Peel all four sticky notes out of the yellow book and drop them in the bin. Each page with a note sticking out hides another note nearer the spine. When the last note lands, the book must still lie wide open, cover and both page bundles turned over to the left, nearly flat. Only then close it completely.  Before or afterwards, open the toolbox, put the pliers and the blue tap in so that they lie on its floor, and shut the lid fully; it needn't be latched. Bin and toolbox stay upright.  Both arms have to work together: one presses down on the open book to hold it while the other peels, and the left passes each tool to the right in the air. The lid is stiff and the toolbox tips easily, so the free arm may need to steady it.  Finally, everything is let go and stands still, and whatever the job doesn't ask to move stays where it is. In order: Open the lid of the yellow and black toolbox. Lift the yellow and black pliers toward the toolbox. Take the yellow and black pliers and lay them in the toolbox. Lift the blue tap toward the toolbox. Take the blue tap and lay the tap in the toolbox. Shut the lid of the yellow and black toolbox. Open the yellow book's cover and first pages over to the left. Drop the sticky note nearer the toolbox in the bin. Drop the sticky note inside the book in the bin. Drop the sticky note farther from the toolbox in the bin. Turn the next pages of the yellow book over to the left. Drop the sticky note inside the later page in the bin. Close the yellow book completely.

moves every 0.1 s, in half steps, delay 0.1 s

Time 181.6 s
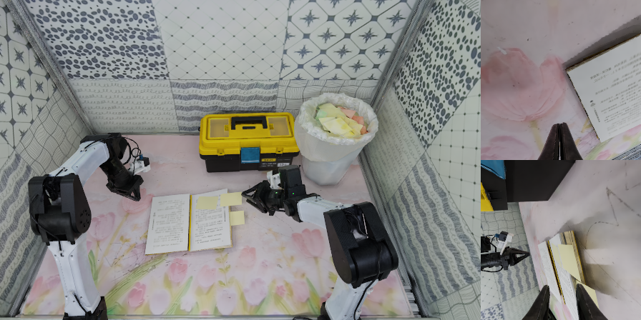C551 R511698373424553537547585477027 L418705375522597489591476465000

R501498494499494504500
R497494493499494504500
R497496494
R497496494
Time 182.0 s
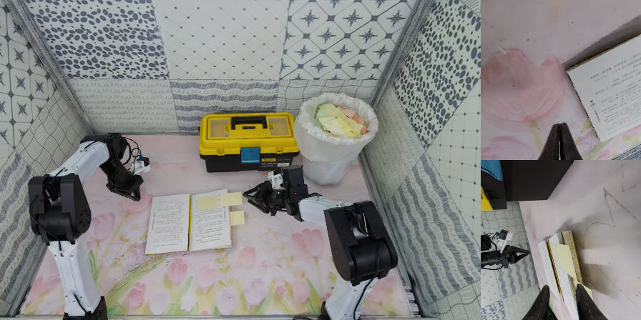C551 R512699373422552536547586478027 L418705375522597489591476465000

R497496496
R499498496
hold
hold
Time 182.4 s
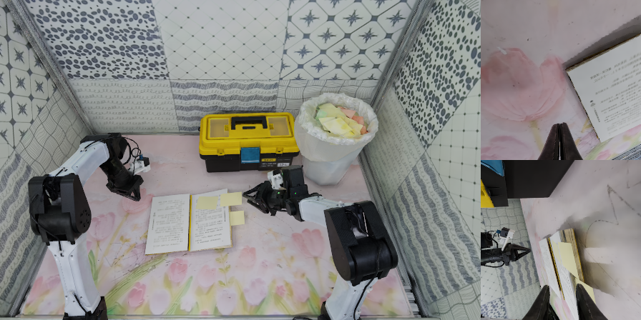C551 R511698373421551535546586479027 L418705375522597489591476465000

hold
hold
hold
hold
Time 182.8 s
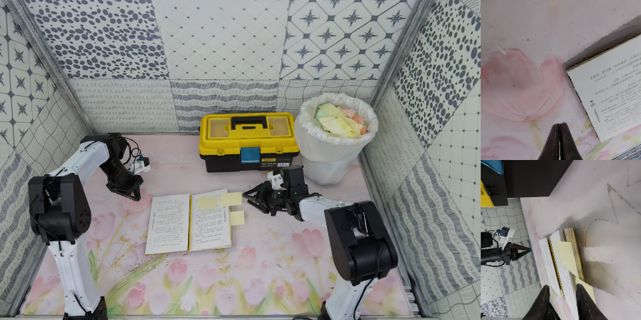C551 R511698373421551534546586479027 L418705375522597489591476465000

hold
hold
hold
R490514510506500511500 L530508498
R483532515510500522500 L558516497
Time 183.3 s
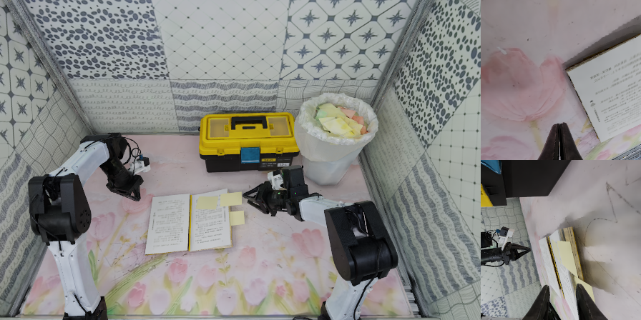C551 R511699373421551534546586478027 L418705375522597489591476465000

R483534515511500524500 L563516498
R474526515511500524500 L576516504
R468500522516500521500 L571514507
R466486525518500519500 L560514507504494499500
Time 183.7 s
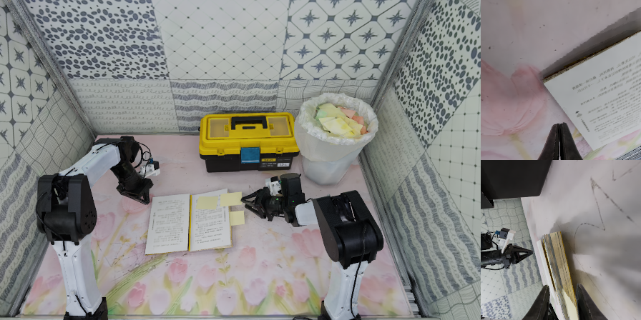C551 R509708374417544535538590478027 L426709374521597487590476464000

R466488516513500514500 L550520507502494498500
R468486512510500510500 L542524508502494498500
R472486511510500508500 L534528508502494498500
R476486513507500505500 L531530504
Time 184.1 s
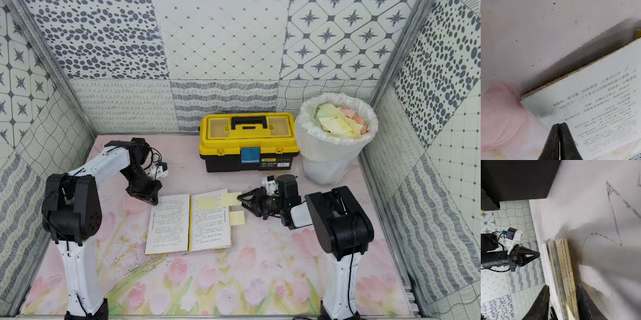C551 R506708376415538536534592482027 L432711374520597489591477464000

R484486513507502505500 L525530501
R488486512507502503500 L518528501498496498500
R491490508 L512528500496498501500
R491492508 L510528498
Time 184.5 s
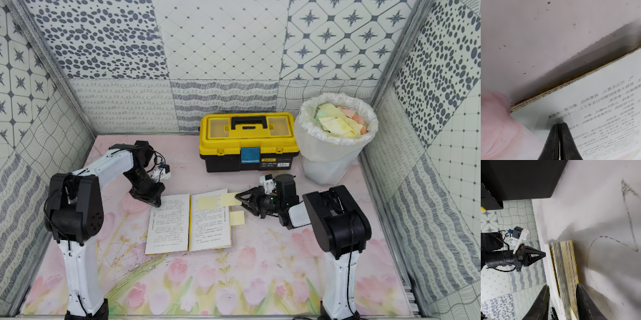C551 R504708377414536536532593483027 L434714374520597489591477465000

R491492508 L509528496494498501500
R491492508 L509528496
R493494507504502501473 L509528496
R497496505502502502473 L509528496
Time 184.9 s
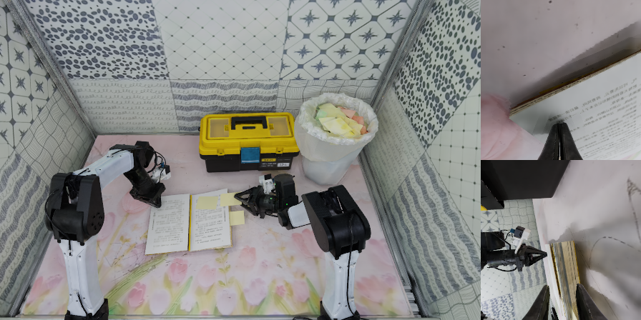C551 R503707377414536536532593484019 L434714374520597489591477466000

R501498504502502500489 L509528496
R506512497493502497500 L509528496
R505512495493502497500 L509526494
R503510493 L507526495
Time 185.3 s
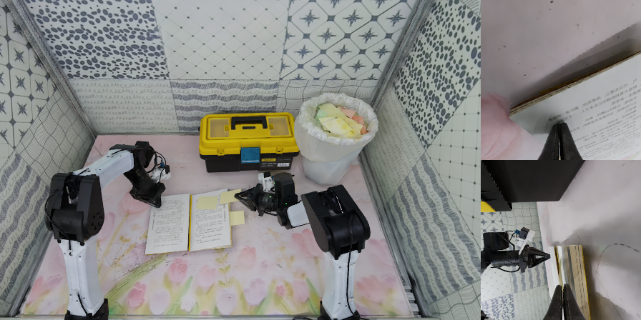C551 R503705379414534538531594487000 L434714374520597489591477467000

R503510493 L509526494
R503510493 L509526494
R503510493 L509526492494502501500
R503510493 L509526492494502501500
R503510493 L507526495
R503510493 L507526495
R503510493 L509526492494502501500
R503508493 L509526494
R503508493 L507526493494502501500
R503508493 L507526495
R501508494 L507526495
R501506494 L509526494
R501506494 L509526494
R503506495 L507526495
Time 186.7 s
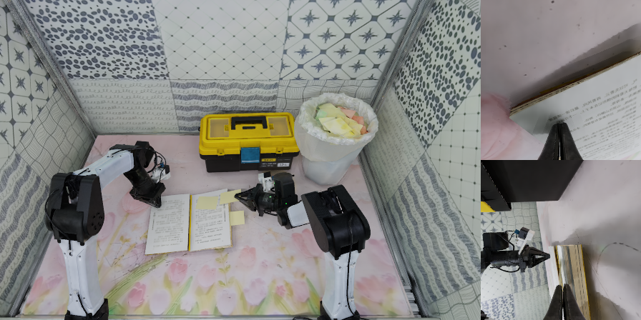C551 R503706378414534538531594486000 L434714374520597489592477467000

R501506496 L507526495
R501506496 L509526494
R502506498 L507526495
R502506498 L507526493
R502506500 L507526495
R502506500 L509526492494502501500
R502506500 L509526494
R500506500 L509526494
R500504498 L507526495
R500504500 L509526492
R502504500 L507526495
R502504500 L509526492494502501500
R500504500 L509526494
R500504500 L507526495
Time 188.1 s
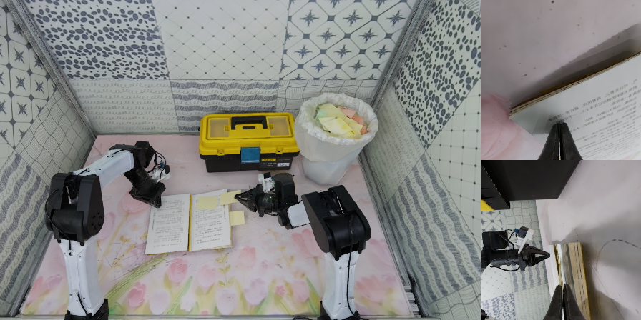C551 R503706378414534537531594486000 L434714374520597489592477467000

R498482500501500486500 L509526492
R494460501501502471500 L509526494
R507436507506510466500 L509526494
R523416514513516469500 L507526495
R535400524522518476500 L507526495
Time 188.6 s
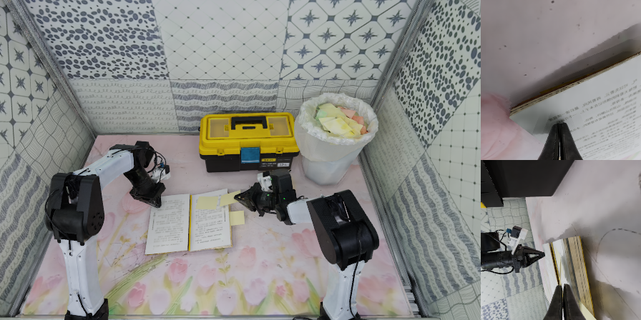C551 R503703375419546536542589480000 L434714374520597489592477467000

R538382538531520480500 L509526494
R538364550540522484500 L509526494
R537346558547522489500 L507526495
R521354559548514497500 L507526495
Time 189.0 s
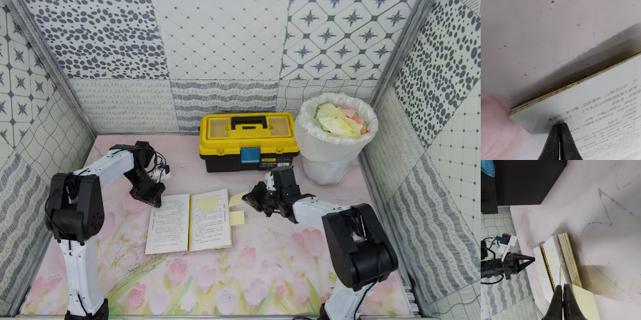C551 R510699373432560542554580473000 L434714374520597489592477467000

R505366558546506506500 L509526492
R494380556544502508500 L509526494
R503362558548506505500 L509526492
R499358559550504507500 L507526495
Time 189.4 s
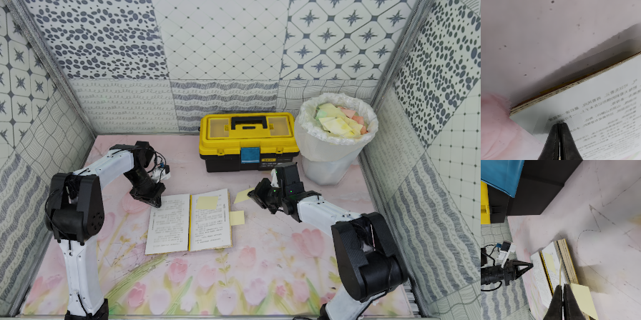C551 R514696374439564547558576472000 L434714374520597489592477467000

R493354560551502511500 L507526493
R486362557549500513500 L507526495
R499350559550504509500 L507526495
R498352557550502509500 L509526494
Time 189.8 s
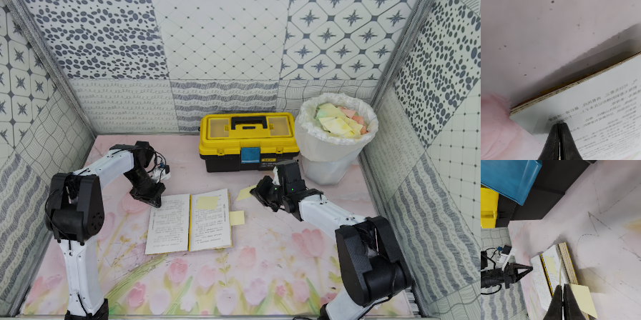C551 R516693375442565550560575472000 L434714374520597489592477467000

R495350558551502513500 L507526495
R488360555550498515500 L509526494
R498348555552502509500 L507526495
R496350556550502509500 L507526493
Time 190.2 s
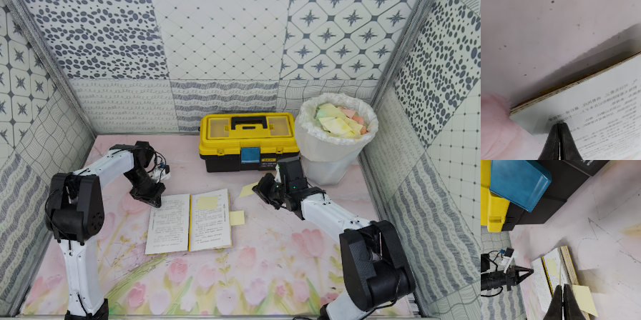C551 R518690376445565552561574473000 L434714374520597489592477467000

R494350556551502511500 L509526494
R488358553549500513500 L507526495
R489368551547500514500 L507526495
R502344557552504509500 L509526494
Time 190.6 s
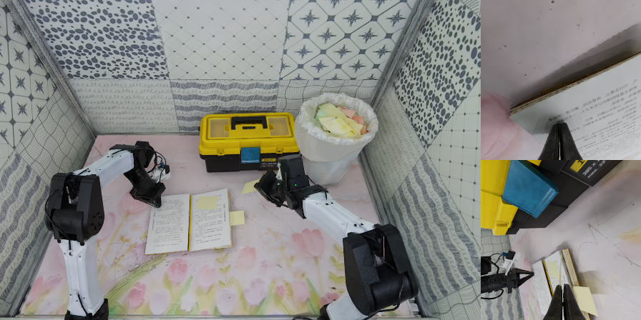C551 R520687377447565555563573473000 L434714374520597489592477467000

R500342557554502508500 L509526494
R496342556553500510500 L509526494
R489356551551498513500 L509526492
R500344553552502509500 L509526494
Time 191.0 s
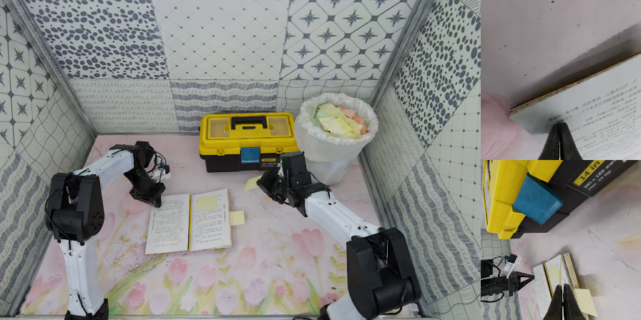C551 R521683378450564558564572475000 L434714374520597489592477467000

R499348551552502509500 L507526495
R497346551553502510500 L507526495
R491356549549500513500 L507526495
R504340552552502509500 L509526494
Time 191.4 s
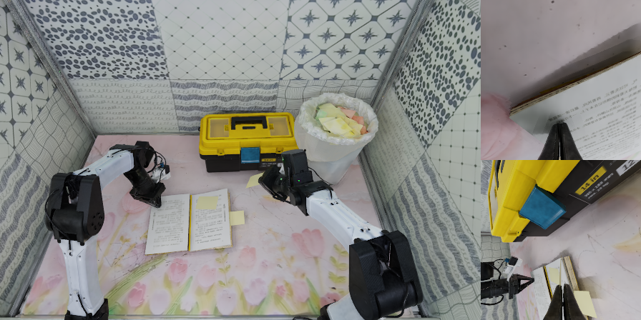C551 R523681379453564561566571475000 L434714374520597489592477467000

R502342553552502509500 L507526495
R497344551552502509500 L509526492
R490356545551498511500 L509526494
R490360543549498511500 L507526495
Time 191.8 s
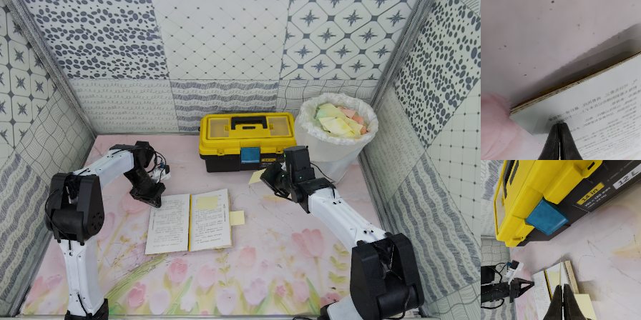C551 R525677380456564563567570476000 L434714374520597489592477467000

R487362541547498514500 L507526495
R487360541547498514500 L509526492
R485360541548496516500 L509526494
R483358542550496515500 L507526495
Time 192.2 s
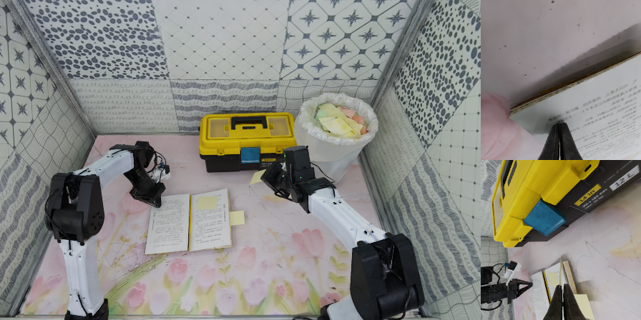C551 R526678380457565563568569475000 L434714374520597489592477467000

R484358544550496515500 L507526495
R484358544550496515500 L509526492
R499344549552500509500 L509526494
R517350550551506499500 L507526493494502501500
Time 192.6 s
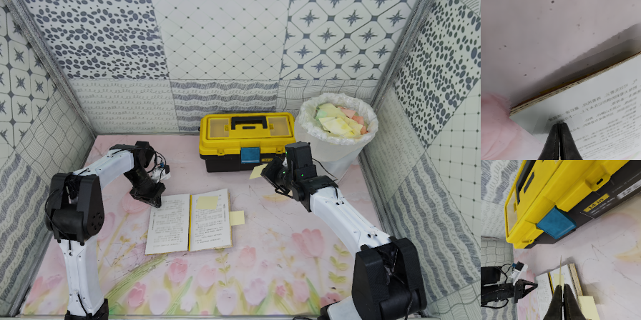C551 R525670382456559568567572481000 L434714374520597489592477467000

R534368549545510492500 L509526492494502501500
R531410537533510490500 L509526492494502501500
R537426536528510487500 L507526495
R541428537525512483500 L509526494
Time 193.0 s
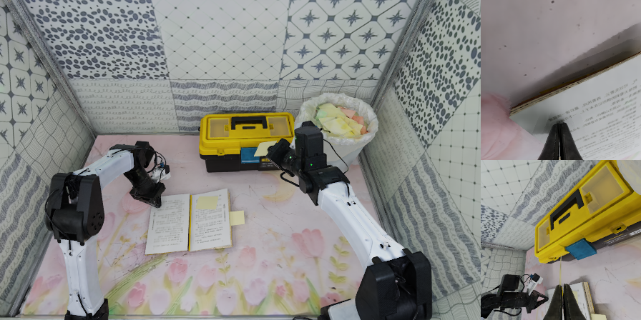C551 R529653387460548578569572491000 L434714374520597489592477467000

R548414542529512480500 L507526495
R538426538525510483500 L507526495
R542436539525508481500 L507526495
R547444542520508478500 L509526492
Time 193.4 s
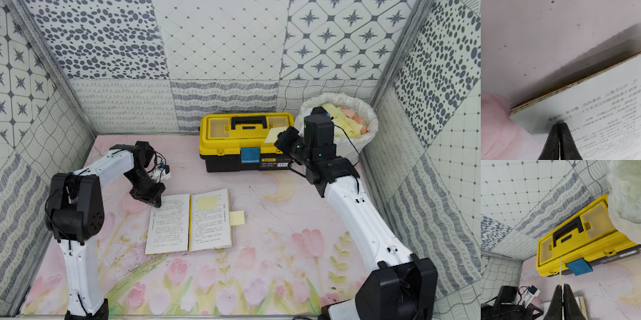C551 R536641390468543585574567495000 L434714374520597489592477467000

R556436551522508476500 L509526494
R541448547521506480500 L507526495
R544460549518502476500 L507526493
R548470552513502473500 L509526494
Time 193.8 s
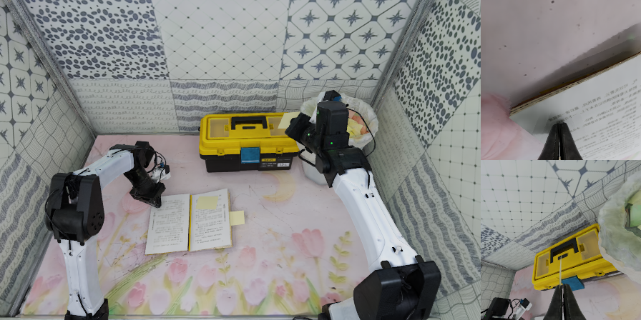C551 R544631394475538589581559497000 L434714374520597489592477467000

R562462560515502469500 L507526495
R546468550514500475500 L509526494
R548476548509496474500 L507526493
R552482551507494472500 L507526495
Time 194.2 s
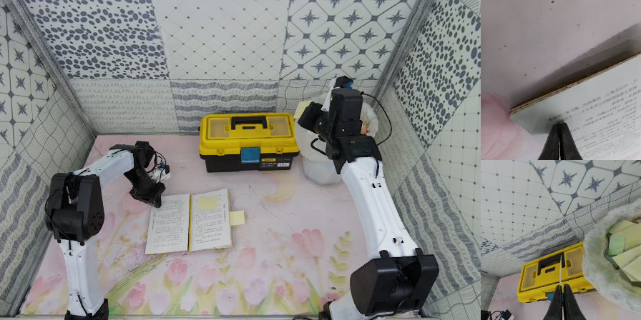C551 R554626399483537591588548497000 L434714374520597489592477467000

R566482561504492469500 L507526495
R548492550503492475500 L509526492
R547500546501490475500 L509526494
R551508545497488474500 L509526494
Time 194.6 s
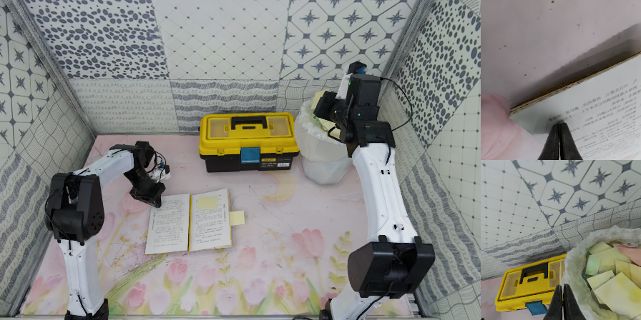C551 R565621405489539592594535497000 L434714374520597489592477467000

R567506555496490470500 L507526495
R556510549498492476500 L507526495
R553522545492490477500 L507526493
R557528544489490476500 L509526494
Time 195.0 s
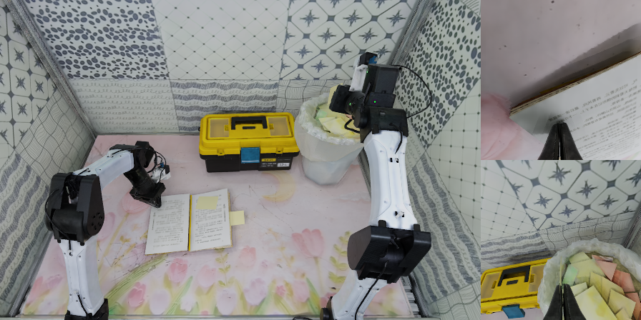C551 R576620409493543590598522497000 L434714374520597489592477467000

R570526550489490474500 L509526494
R559532542490492479500 L509526492
R528534531492492487534 L507526495
R502530524495492495534 L507526495
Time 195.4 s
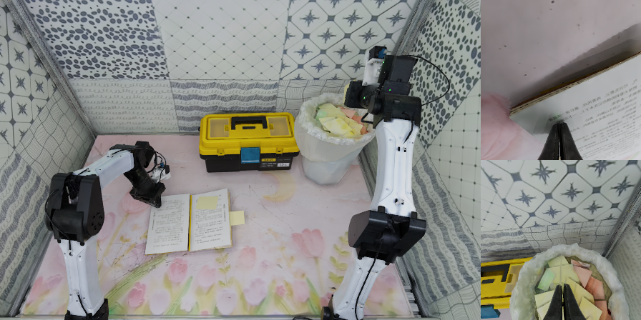C551 R586621413497548588599510497005 L434714374520597489592477467000

R494518523500492498523 L509526494
R495512529504494499500 L509526492
R496510531504494501500 L507526493494502501500
R496512533505496503500 L507526495
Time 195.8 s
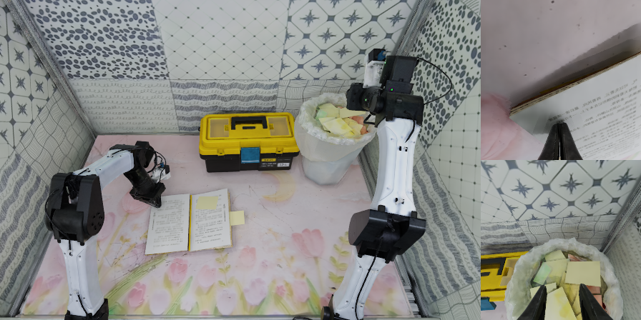C551 R587622412497551586600508499033 L434714374520597489592477467000

R472516515502486498500 L507526495
R447512490499476492500 L509526494
R432504472498472490500 L507526495
R420490454500468488506 L507526493
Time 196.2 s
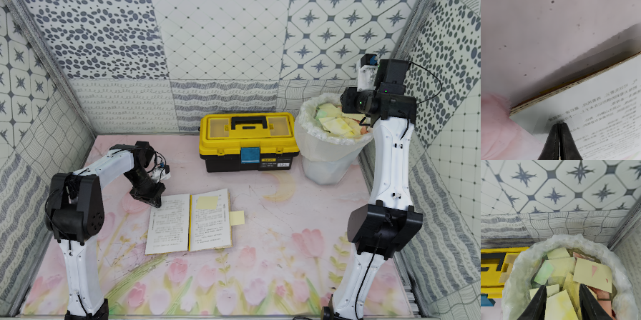C551 R583629414492555583600507505033 L434714374520597489592477467000

R418474440503466485506 L509526494
R424472439503468485500 L507526495
R422486441501468486500 L507526495
R423504445497466486500 L507526493494502501500
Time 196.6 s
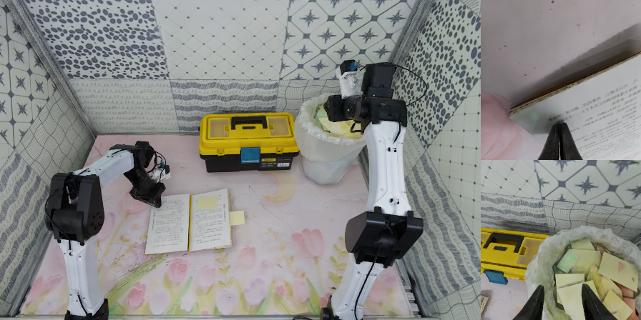C551 R571630408482558580598501521038 L434714374520597489592477467000

R425518447493468487500 L507526495
R425520449493468487507 L509526492494502501500
R423520447493468487507 L507526495
R425518447495468487500 L509526494
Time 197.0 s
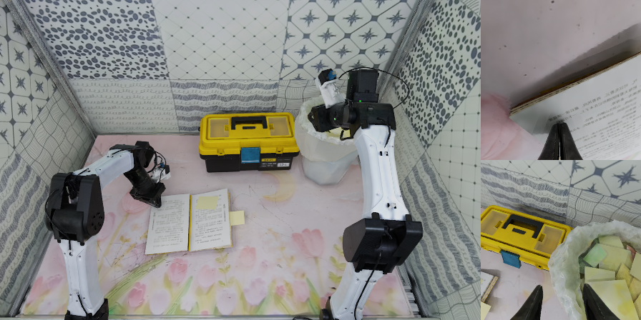C551 R560635403473563573593497537043 L434714374520597489592477467000

R425518449495468487500 L507526495
R427522448495468487500 L507526493
R430526450495470487500 L507526493
R430532452493470487507 L507526495
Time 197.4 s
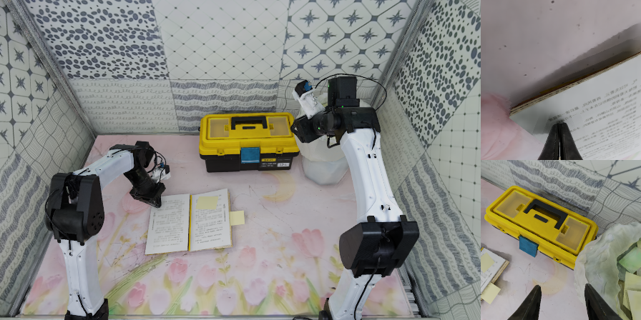C551 R547641398466568565585493552045 L434714374520597489592477467000

R432532454495470487507 L507526495
R435532457495470487500 L509526492
R437538457495470485500 L509526494
R438540461495470485500 L509526494
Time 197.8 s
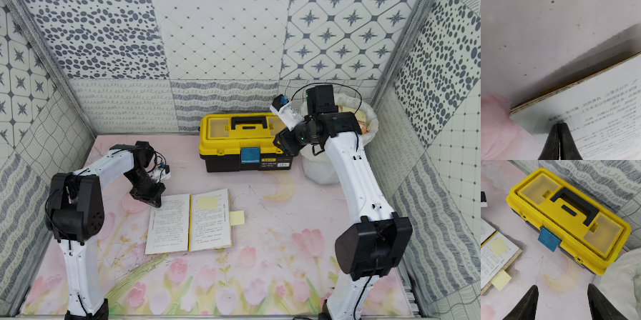C551 R535648392460573555574491566051 L434714374520597489592477467000

R438546463493472485500 L507526495
R441554466491472485507 L509526492
R442564470489472484507 L509526494
R442576474486472482500 L507526495
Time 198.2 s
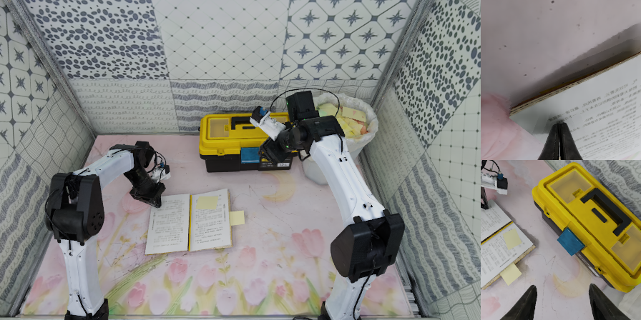C551 R524653388456576547562488578056 L434714374520597489592477467000

R442586474486472480500 L507526493
R444588474486472480500 L509526492
R446582473486472482500 L507526495
R447580477488472482507 L507526495
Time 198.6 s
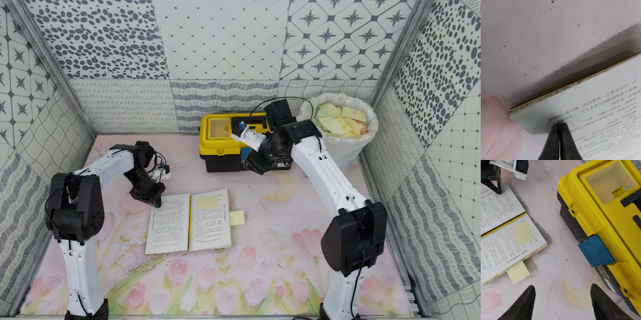C551 R513663385455582536547488587057 L434714374520597489592477467000

R447580477488472482507 L507526495
R449574477488472482500 L509526494
R449570479488470482500 L509526494
R450566483491470483500 L507526495
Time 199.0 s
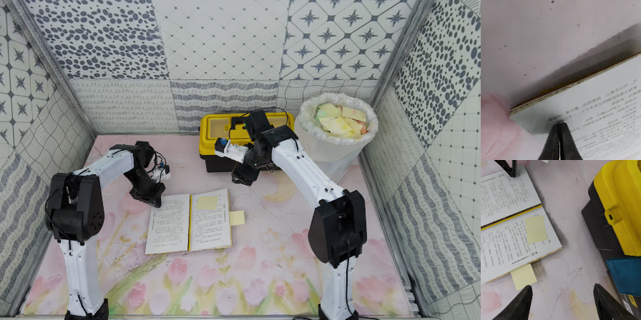C551 R503676382456587523532491594064 L434714374520597489592477467000

R454562484491470483500 L507526493
R456568480490470481506 L509526492
R458566479488470482506 L507526495
R461562479488472482500 L507526495
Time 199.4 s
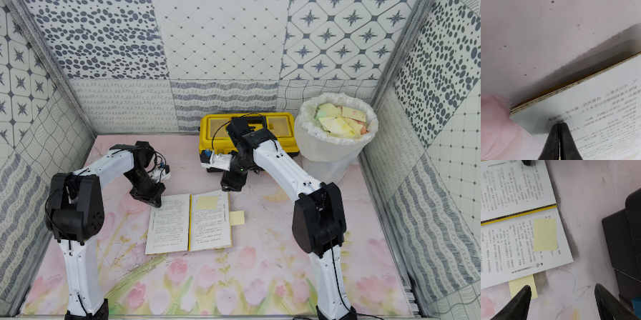C551 R494685381459590513517493598068 L434714374520597489592477467000

R478544482491480485500 L509526494
R486538482492482487500 L509526492
R492532481492484487500 L507526495
R489532486492486489500 L509526492494502501500
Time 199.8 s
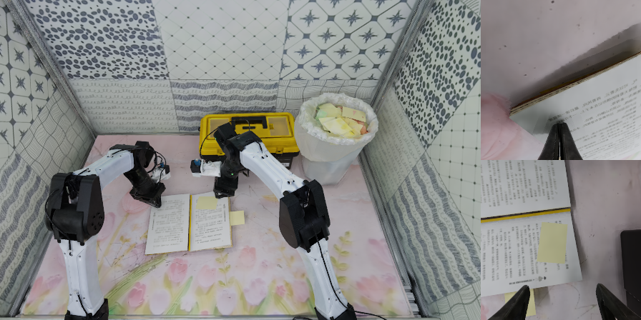C551 R488692380462592506505495600069 L434714374520597489592477467000

R490534481492486487500 L509526494
R494532479490488488500 L507526495
R497528482492490489500 L507526493
R499524482492492489500 L509526492
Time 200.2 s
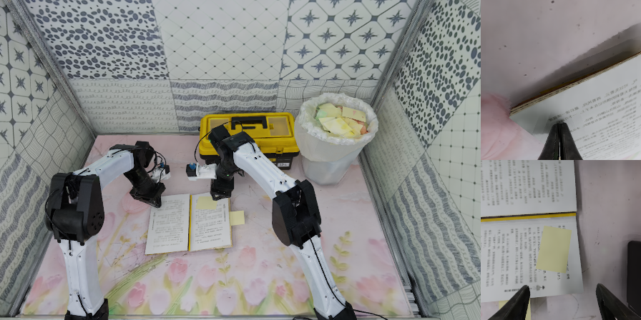C551 R485696380464593503498496600069 L434714374520597489592477467000

R499524482492492489500 L509526494
R497524484492492489500 L507526493494502501500
R501522484492494491500 L507526493
R507520482492496491500 L507526495
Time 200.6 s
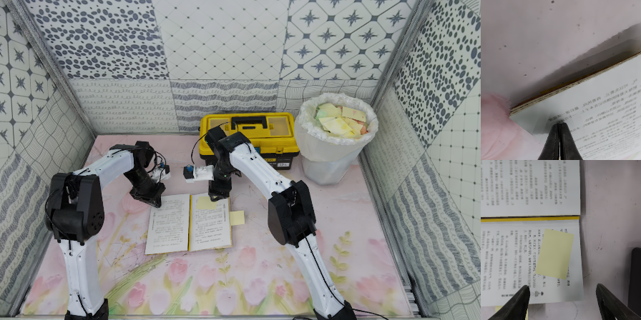C551 R483698380466594501494497600069 L434714374520597489592477467000

R509516482492498491500 L507526495
R509514484492498491500 L509526492
R509514484493498493500 L507526495
R507514484493498493500 L507526495
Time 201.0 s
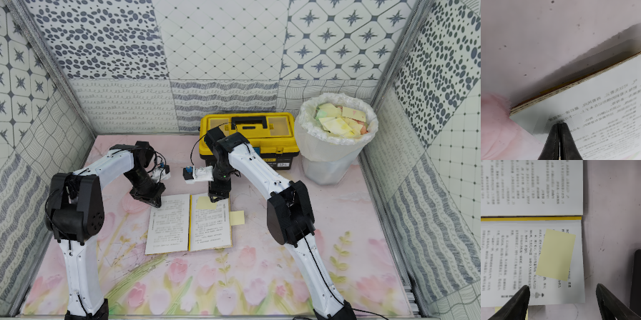C551 R483698379467594500493498600069 L434714374520597489592477467000

R508512486495500493500 L509526494
R506510489495500495500 L507526495
R505508493 L507526495
R504506497 L509526492
